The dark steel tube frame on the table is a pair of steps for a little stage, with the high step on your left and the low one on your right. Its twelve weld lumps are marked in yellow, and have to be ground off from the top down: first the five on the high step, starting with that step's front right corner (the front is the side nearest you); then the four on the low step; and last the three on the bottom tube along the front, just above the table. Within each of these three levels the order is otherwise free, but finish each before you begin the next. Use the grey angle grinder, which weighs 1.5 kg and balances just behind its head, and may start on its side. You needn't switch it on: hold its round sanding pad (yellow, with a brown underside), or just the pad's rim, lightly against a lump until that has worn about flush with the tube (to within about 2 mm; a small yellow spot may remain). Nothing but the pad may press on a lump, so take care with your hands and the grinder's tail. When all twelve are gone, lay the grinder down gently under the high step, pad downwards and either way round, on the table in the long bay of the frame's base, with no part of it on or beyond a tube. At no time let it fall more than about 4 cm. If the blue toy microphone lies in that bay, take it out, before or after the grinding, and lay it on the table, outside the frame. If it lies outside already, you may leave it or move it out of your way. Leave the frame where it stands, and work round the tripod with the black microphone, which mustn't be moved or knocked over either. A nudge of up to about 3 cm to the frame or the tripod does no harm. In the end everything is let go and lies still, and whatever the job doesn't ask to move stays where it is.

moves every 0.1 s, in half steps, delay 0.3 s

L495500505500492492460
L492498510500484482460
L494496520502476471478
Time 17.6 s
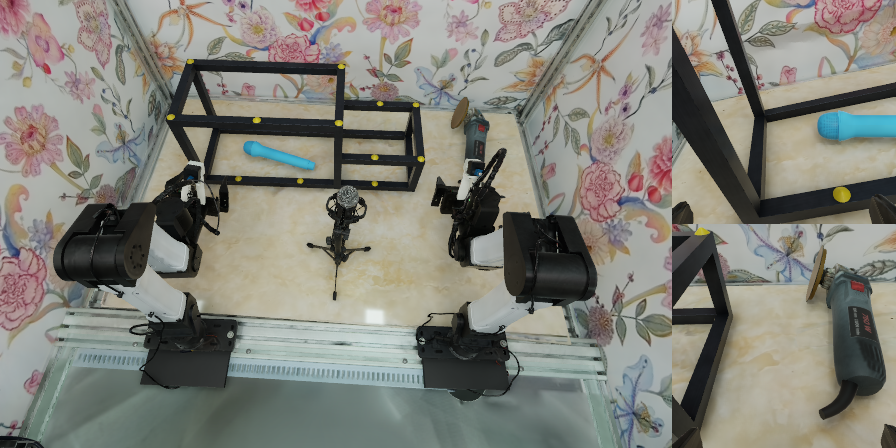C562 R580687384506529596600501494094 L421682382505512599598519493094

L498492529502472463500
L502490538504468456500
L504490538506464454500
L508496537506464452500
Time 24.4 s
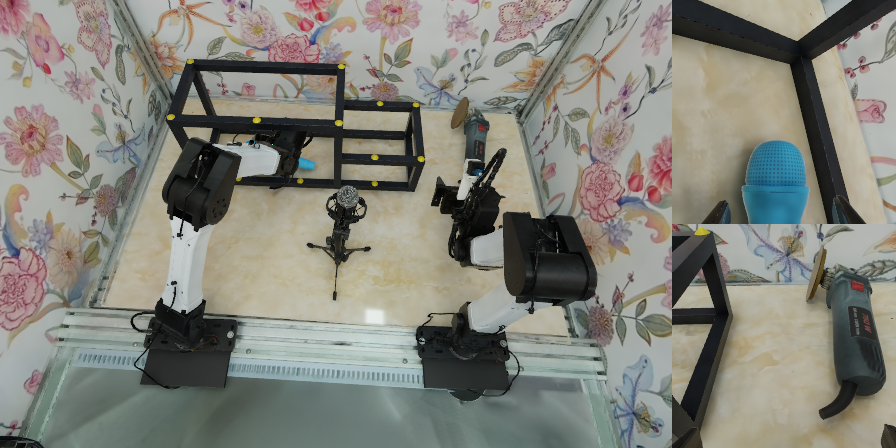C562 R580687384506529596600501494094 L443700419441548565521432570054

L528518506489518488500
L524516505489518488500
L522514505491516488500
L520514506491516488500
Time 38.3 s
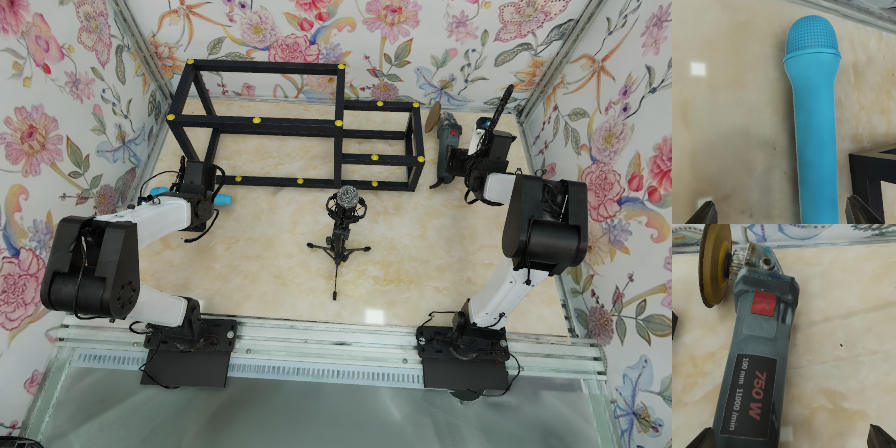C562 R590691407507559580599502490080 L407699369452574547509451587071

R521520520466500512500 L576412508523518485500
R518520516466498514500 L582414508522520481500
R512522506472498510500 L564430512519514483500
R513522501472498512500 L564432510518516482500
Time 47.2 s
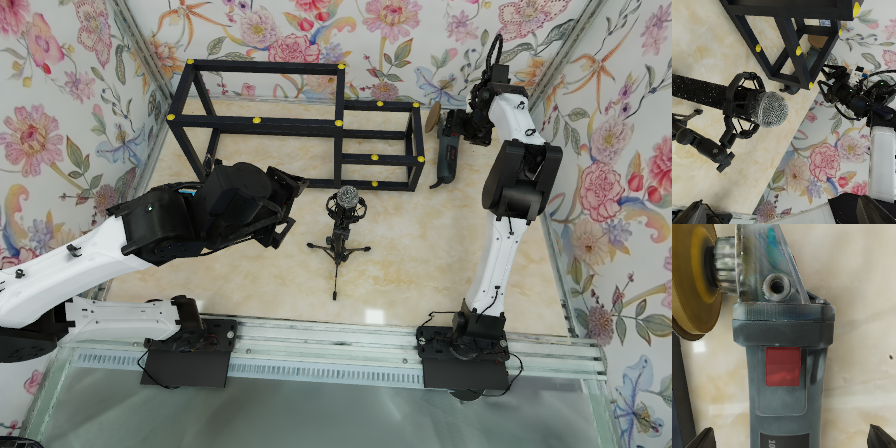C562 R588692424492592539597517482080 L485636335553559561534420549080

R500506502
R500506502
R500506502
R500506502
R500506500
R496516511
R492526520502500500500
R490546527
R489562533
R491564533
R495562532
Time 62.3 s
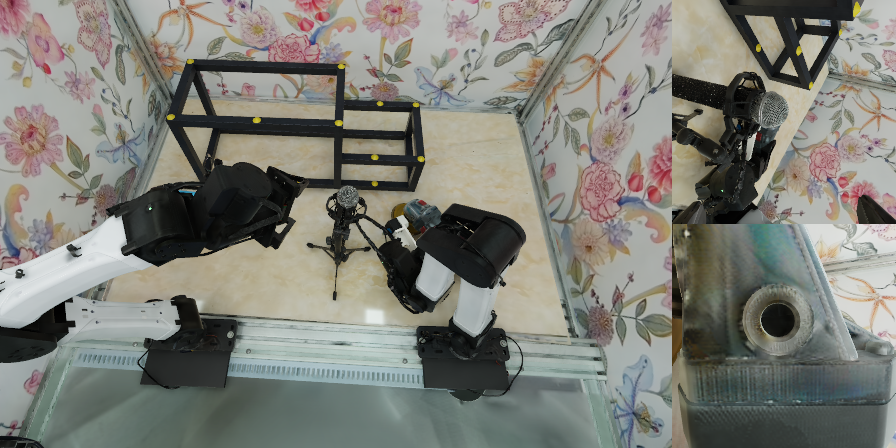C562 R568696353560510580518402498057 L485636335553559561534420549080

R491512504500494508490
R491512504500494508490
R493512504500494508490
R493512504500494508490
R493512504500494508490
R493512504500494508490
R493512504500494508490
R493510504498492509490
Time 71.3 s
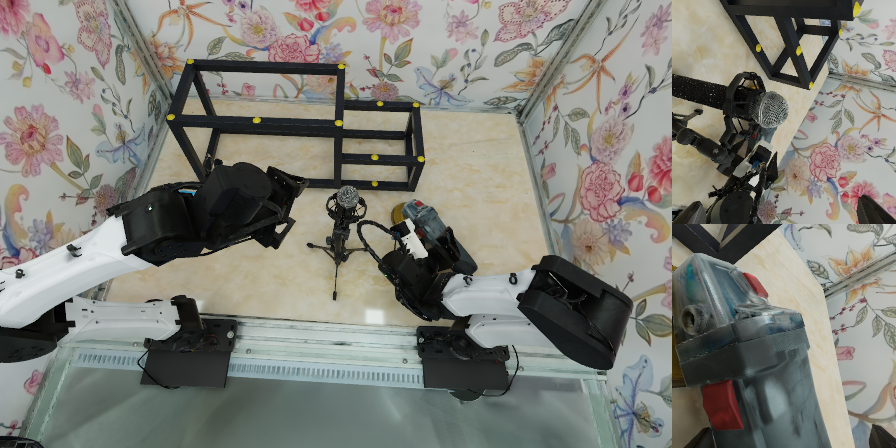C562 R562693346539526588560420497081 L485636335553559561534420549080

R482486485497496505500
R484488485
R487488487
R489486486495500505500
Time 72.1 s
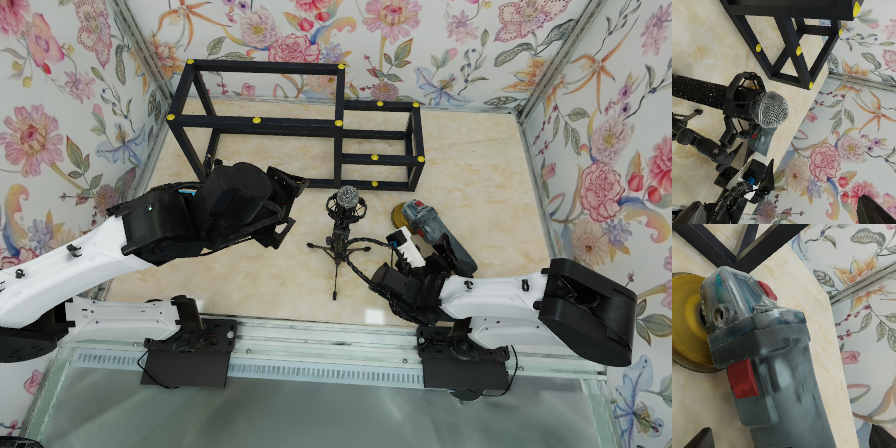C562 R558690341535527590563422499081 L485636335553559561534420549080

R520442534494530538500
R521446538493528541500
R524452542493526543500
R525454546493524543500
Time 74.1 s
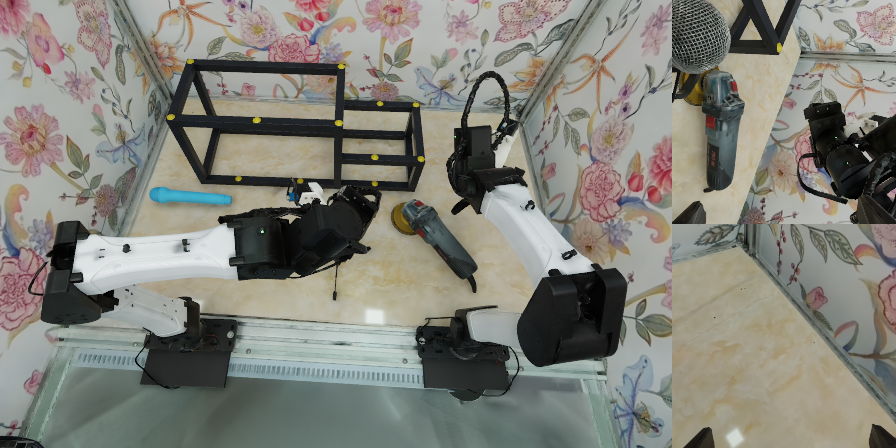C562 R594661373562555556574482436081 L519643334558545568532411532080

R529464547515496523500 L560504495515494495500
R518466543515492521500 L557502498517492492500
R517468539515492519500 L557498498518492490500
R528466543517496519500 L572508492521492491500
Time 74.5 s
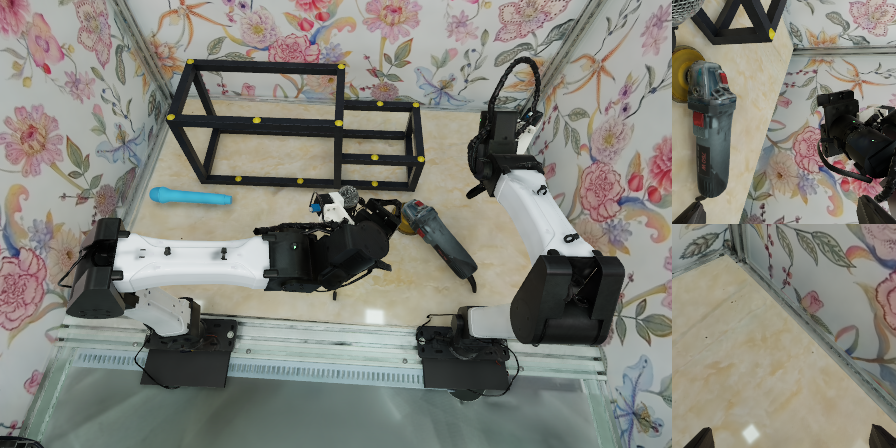C562 R603659378561558554571491430081 L528648332557541571532409526080

R520466534516496517500 L556508494515494495500
R511468532515494513500 L552514494515492495500
R509468529513492511500 L551514499517490492500
R517466529515496511500 L565526496518490490500
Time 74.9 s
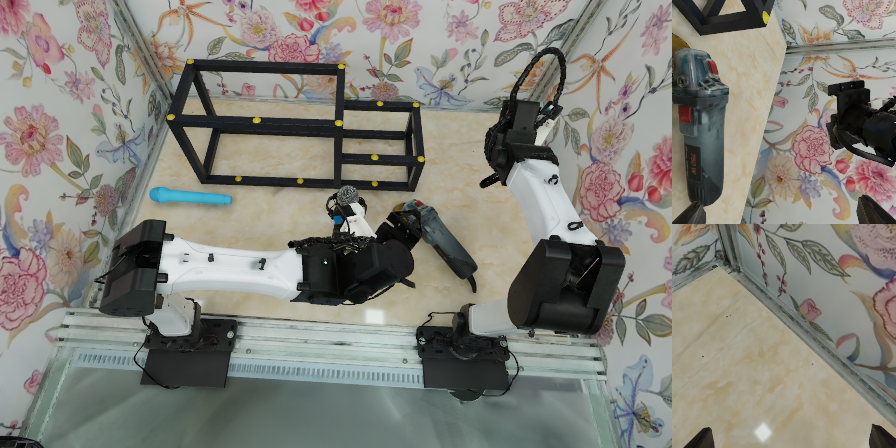C562 R610658381560560553568497427081 L538653330557536574531407520080

R510466526512494510500 L548522495513492493500
R497468523512490510500 L542530503513490495500
R487470523512488508500 L539528512512490491500
R484472522512488508500 L548540514512488491500
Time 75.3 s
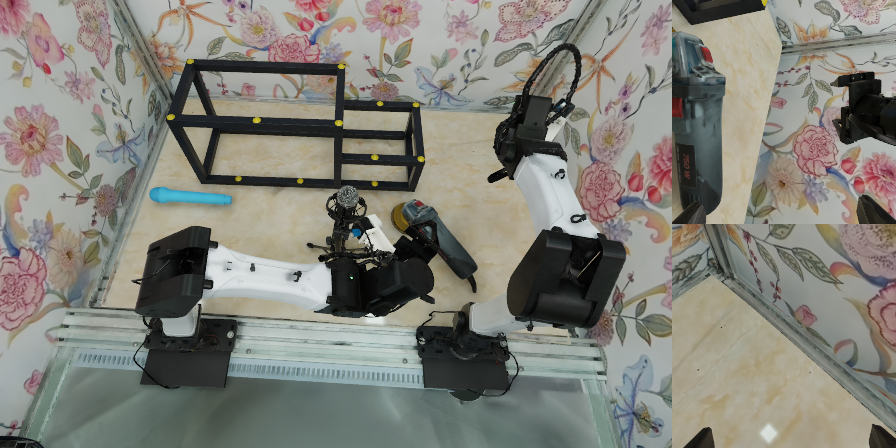C562 R614658382560561552565499424081 L546660329555531578531406515080

R486470520512488508500 L535538511509490494500
R486472520510488508500 L528542516509490496500
R487474517510490506500 L522540524509490494500
R490480510507492505500 L526552533509488494500
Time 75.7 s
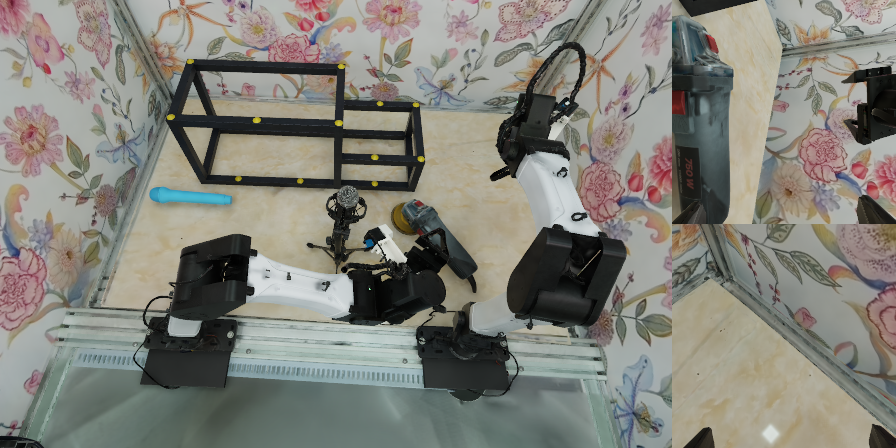C562 R615657383560561552565501424081 L552669330553527581530405513080

R493492504502496502500 L519548529507490496500
R496494501 L512546534505490497500
R500494498 L506534538505488495500
R500494498 L507532539505488495500
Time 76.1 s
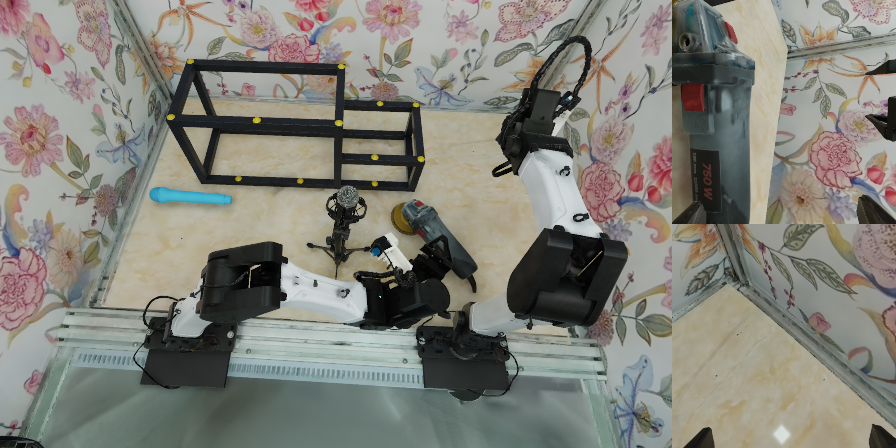C562 R613655385556560557568506427081 L556678331551525583529405511080

R500494498 L506534536505490497500
R500494498 L504526528504492499500
R500496498 L501520524504492501500
R500496498 L502514520504494501500
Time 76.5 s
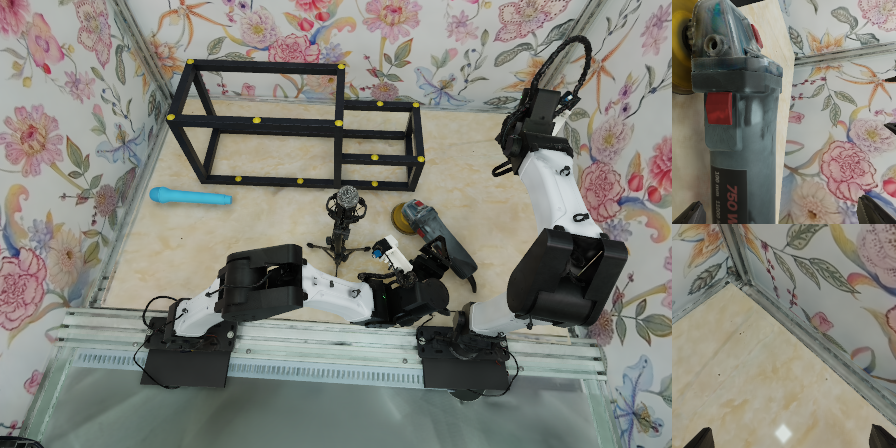C562 R613655386556560557568506427081 L557686335548524585528405511080

L500516520504494501500
L499520521503494503500
L499522521503494503500
R503502497 L499520521503494503500
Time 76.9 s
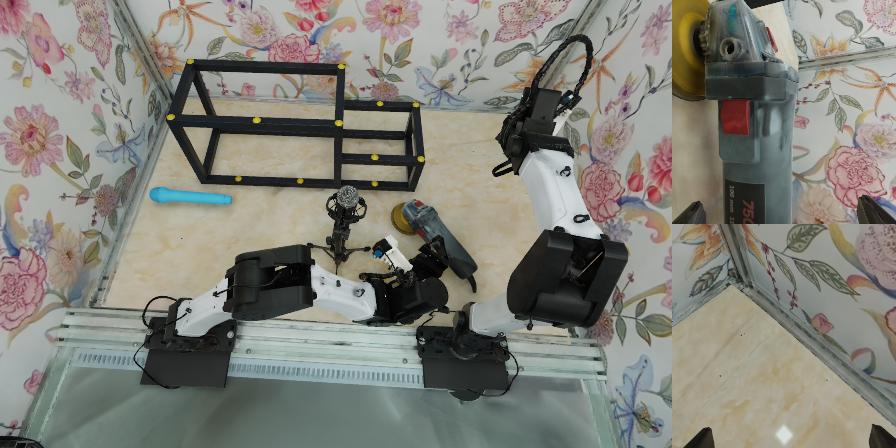C562 R613654386556560558568506427081 L558689337547523585528405511080

R503502497 L498518519503494503500
L498514517502494502500
L499510515
L499506513
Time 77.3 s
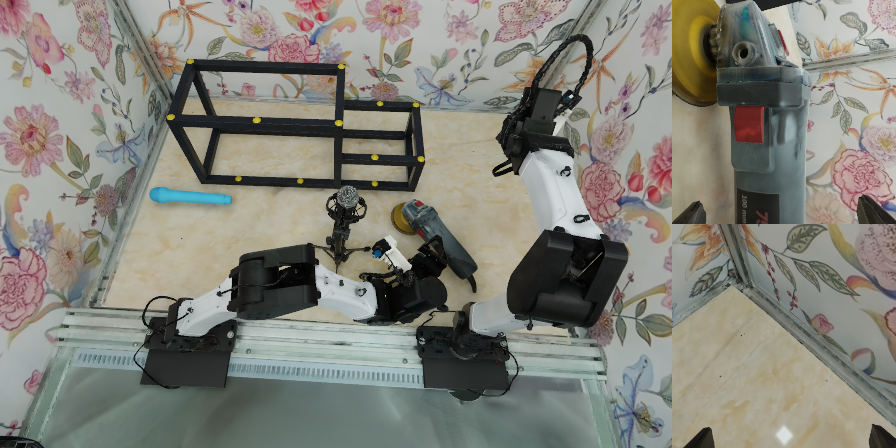C562 R613654386556560558568506427081 L558692338546523586529405511080

L499504513
L497504513
L497504513
L498506511
L497504507
hold
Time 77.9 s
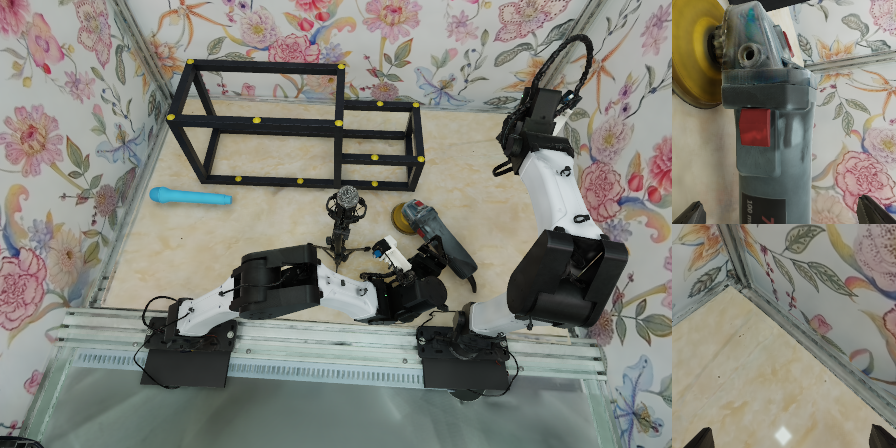C562 R613654385556560557568506427081 L558692339545523586529405511080

hold
hold
hold
L511498502501506496500
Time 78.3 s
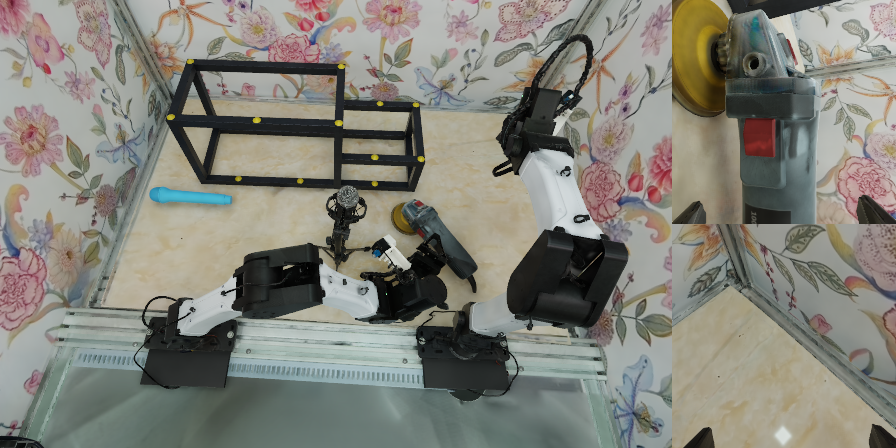C562 R613654385556560557568506427081 L558693340543523587529405511080

L519496504502512489500
L524502507503518487500
L525510509503522487500
L524524515503522493500
L523534519502522500500
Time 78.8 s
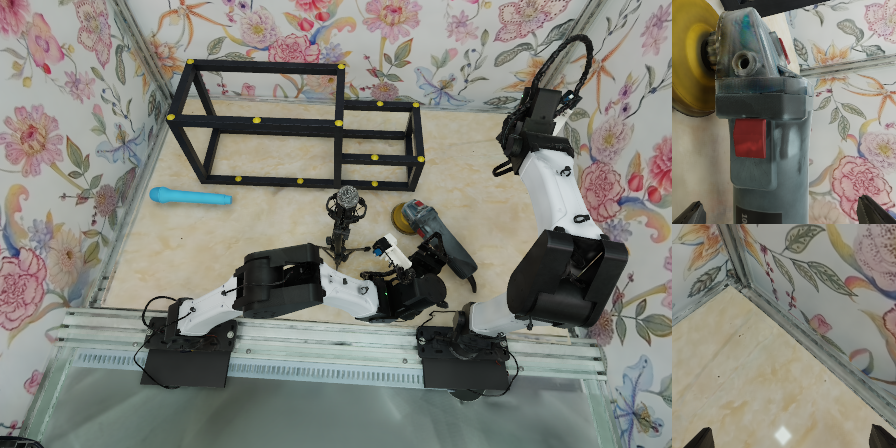C562 R613654385556560557568506427081 L559692341545520587526404509080

L525532527500516502500
L528524533500512502500
L534510531500508498500
L535502527499508496500
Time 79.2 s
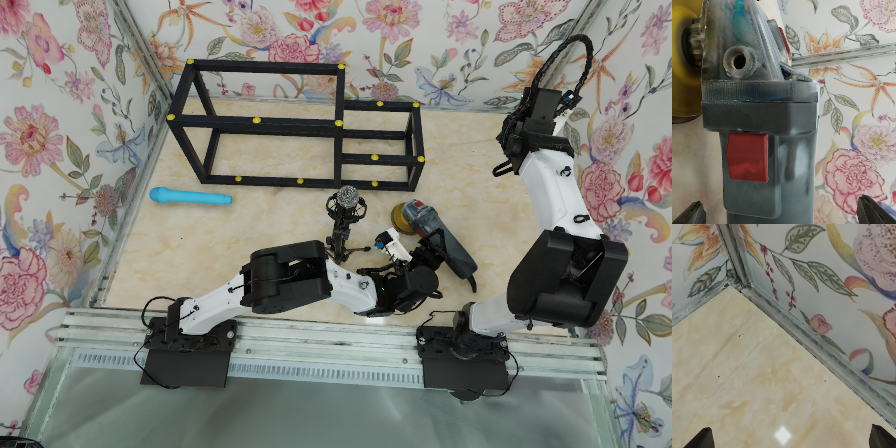C562 R613654385556560557568506427081 L561695345551517584523403506080

L529502520500506498500
L524508515498506500500
L516512509498506502500
L513514505498506502500
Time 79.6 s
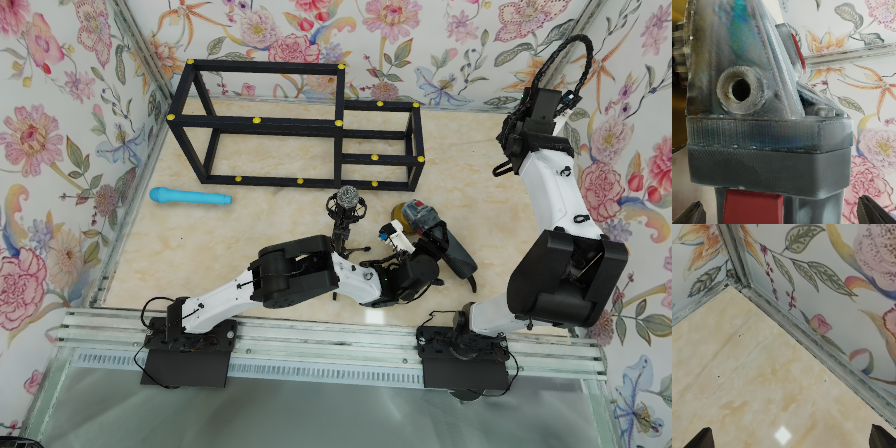C562 R613654385556560557568506427081 L565696352552516584522403505080

L508514500497506505500
L510512498497506503500
L507508496497506503500
L507508496498506502500
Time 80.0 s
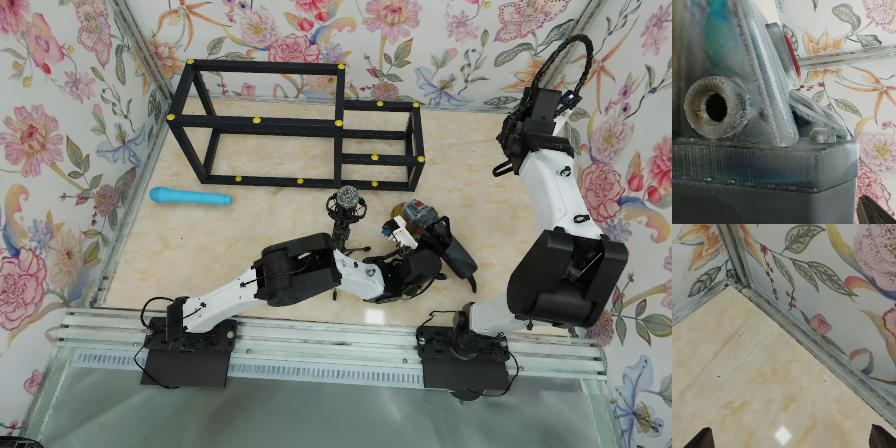C562 R613654385556560557568506427081 L567696354552515584521402505080

L507510496498506502460
L507510496498506502460
L505508497498504502460
L503504497498504500460
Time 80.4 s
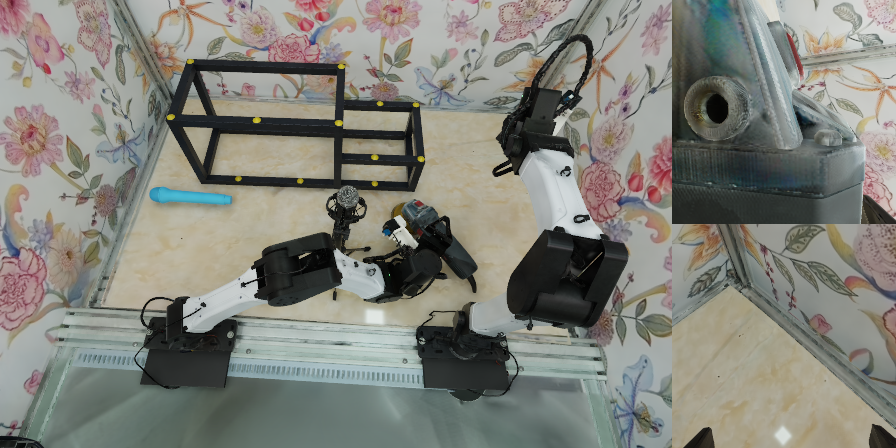C562 R613654385556560557568506427081 L567697354553515584521402505071

L503504497498504500460
L503504497498504500460
L506472501502502491490
L509442502504500481490
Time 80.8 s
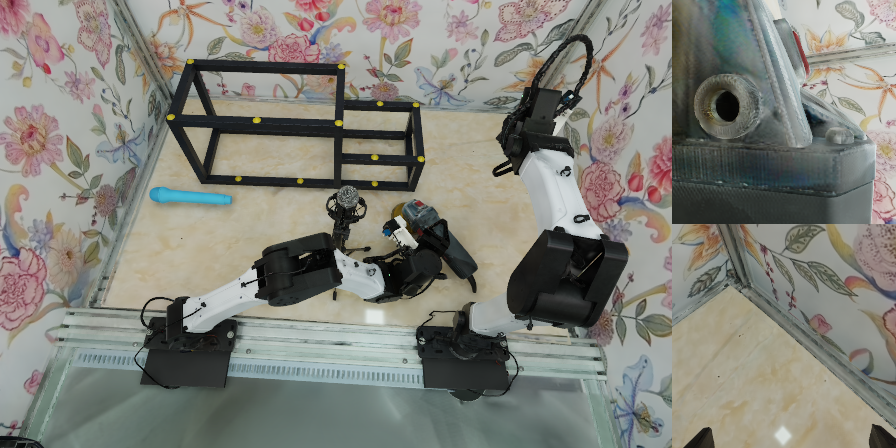C562 R613654385556560557568506427081 L567697354553516583522403505058

L511410504508498470490
L512380506510496461490
L510348506511496450490
L510350506511496450490
L510350506512496452490
L512352506512496452490
L510352506512496452490
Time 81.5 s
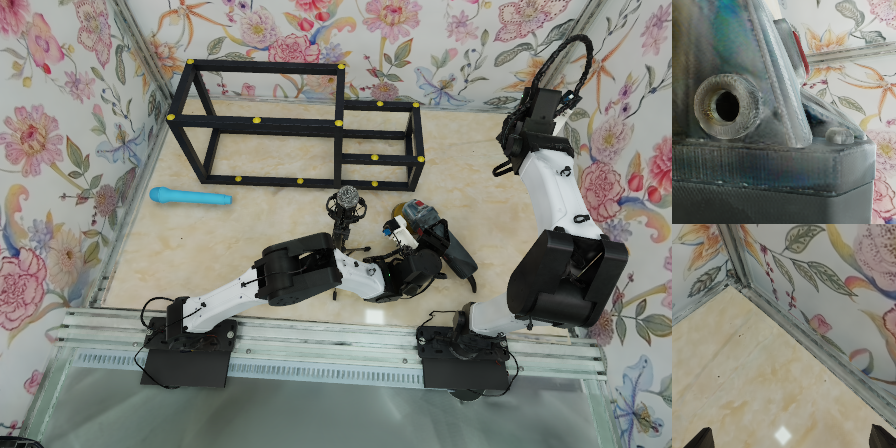C562 R613654385556560557568506427081 L567697354553516583522403505058

L510352506512496452490
L510352506512496452490
L509352504512496452490
L509354504512496452490
L509356504512496452490
L509358504512496452490
L508326506514494444490
L508328506514494444490
L508334506512494444490
L505346505513494448490
L499334504514494442490
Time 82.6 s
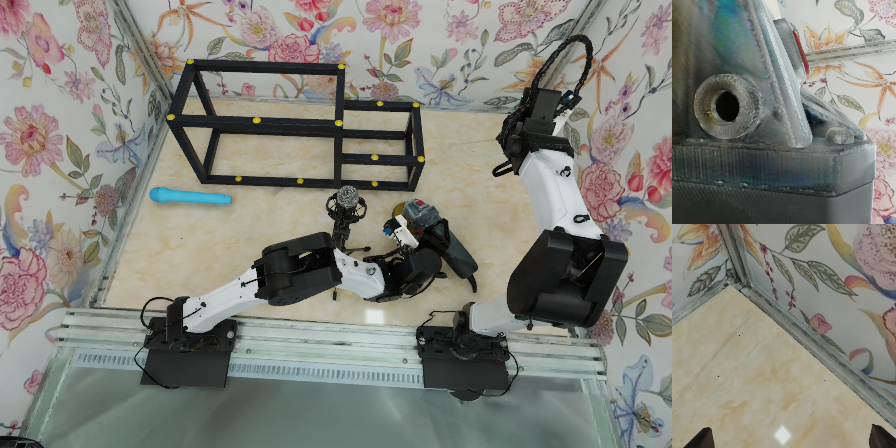C562 R613654385556560557568506427081 L568696354554515583521402504058

L497350505512494444490
L493328504515494437490
L495334503513494440490
L495340503514494442490
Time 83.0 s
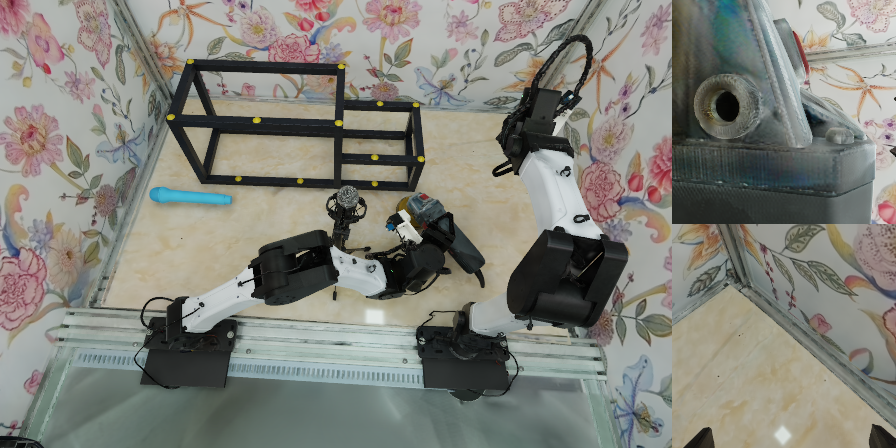C562 R613654385556560557568506427081 L569689355554512583516401503058

L495350503512496444490
L494334501513496440490
L494342499512498444490
L494348499512498444490
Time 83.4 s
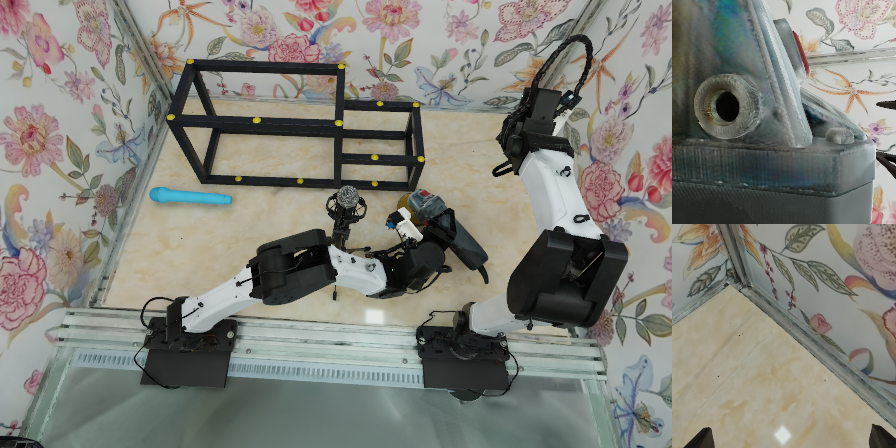C562 R613654385556560557568506427081 L569685355553508584512401502058

L496354499512498446490
L492336500514498442490
L494342499512498444490
L493348497512500446490
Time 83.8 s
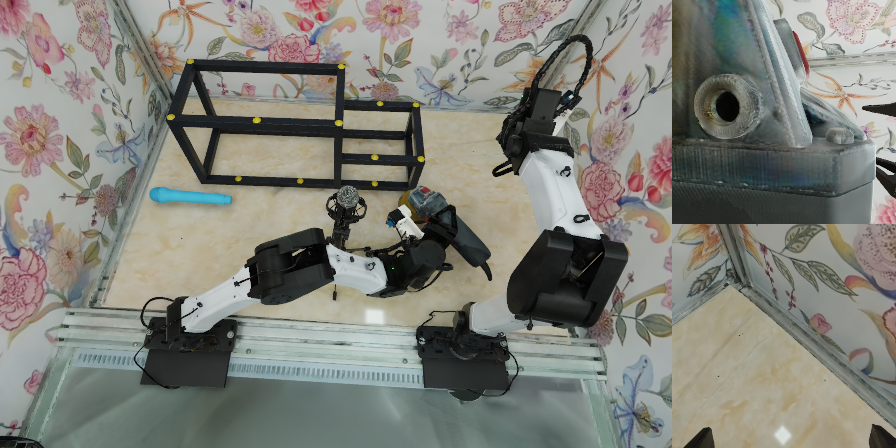C562 R613654385556560557568506427081 L568682356553506585509400501058

L493354497511500446490
L495360497511500448490
L495368497511500448490
L495372497511500450490
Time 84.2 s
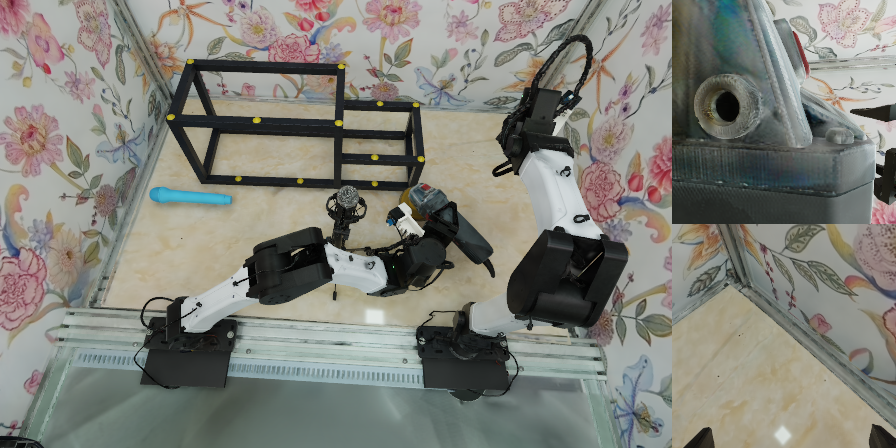C562 R613654385556560557568506427081 L568679356552504585507400501058

L495378495510502453490
L495390495508502455490
L495412495508502461490
L499442496508502470490
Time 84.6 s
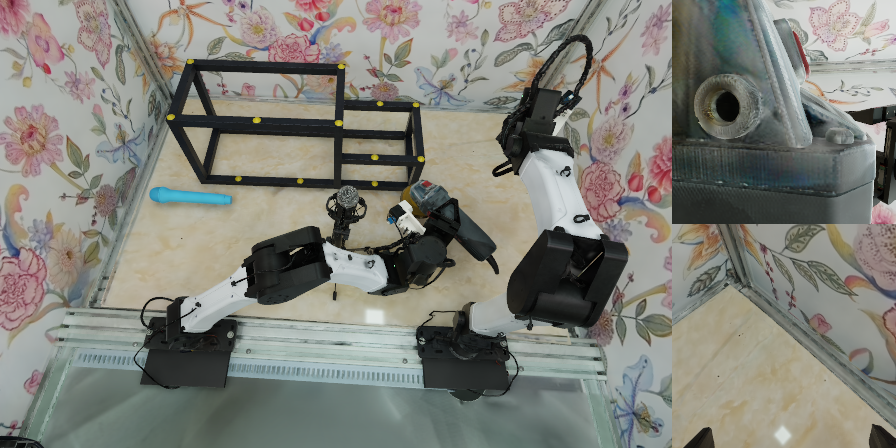C562 R613654385556560557568506427081 L568674356552501586503400500058

L501476496504504481490
L503502495504506489490
L505512495503506493490
L509486484500510498490
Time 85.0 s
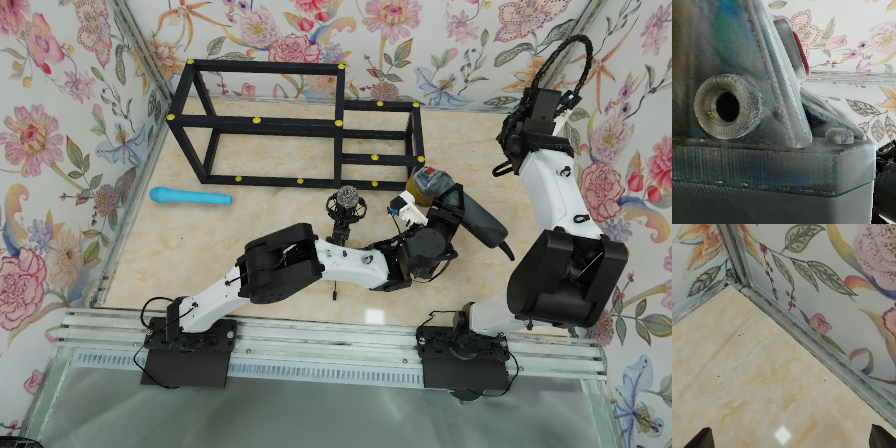C562 R613654385556560557568506427081 L567661356549491587488401497058

L514462472498514500490
L509424467497522505490
L499384469497526507490
L481344478500534502490
L465324489501538496490
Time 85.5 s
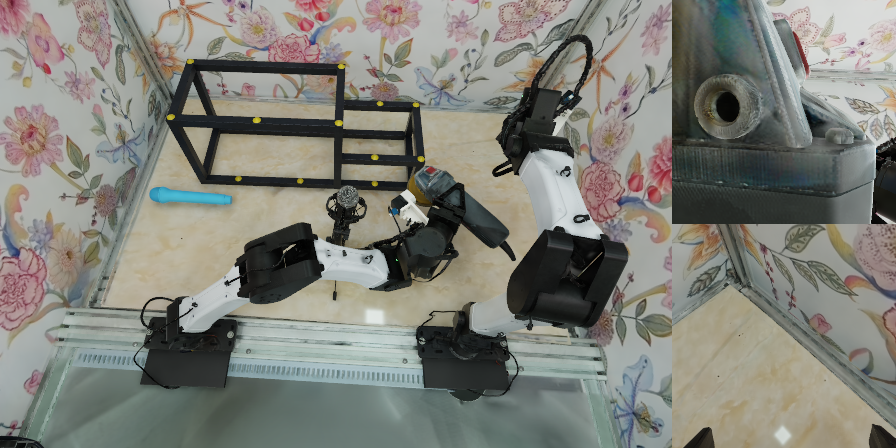C562 R613654385556560557568506427081 L568661356551493586491400497058

L448334506506540499490
L437360529507538505490
L424400544509538512490
L422430546511540522490
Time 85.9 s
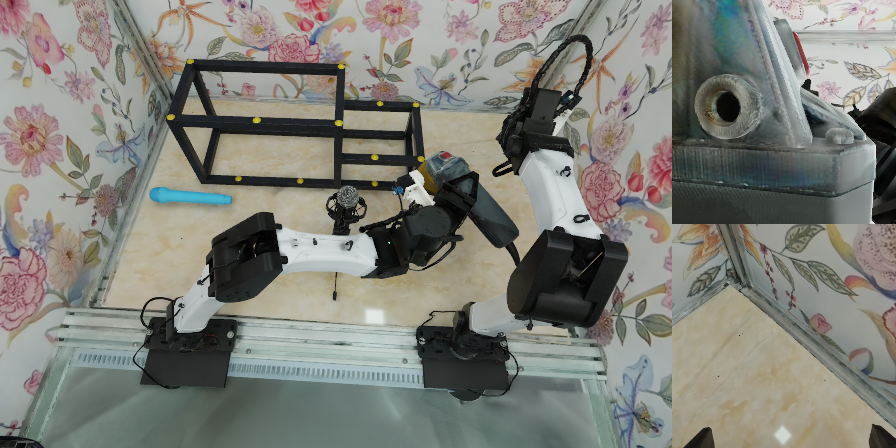C562 R613654385556560557568506427081 L568641351567498575497400500058

L428462535510542524490
L439474520510542524490
L457480501510540518490
L454480494511542514490
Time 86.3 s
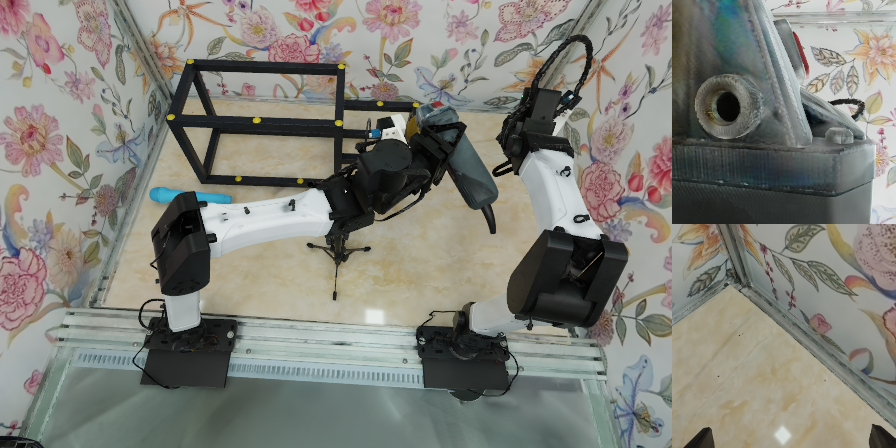C562 R613654385556560557568506427081 L554619360578499563500400498058

L449472491513544511490
L452466488513540505490
L439460495515536503490
L431460503517534502490
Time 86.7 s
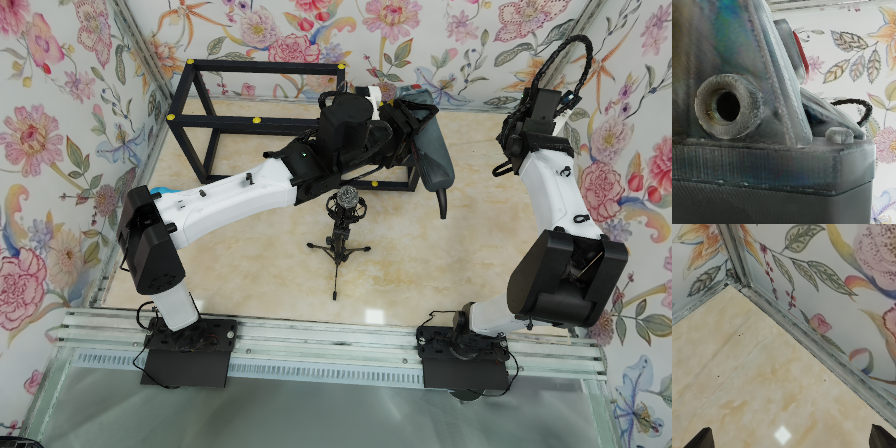C562 R613654385556560557568506427081 L543618365587511549514401498058

L439464501517532502490
L438476497513534503490
L439486493511536504490
L446492488509538504490
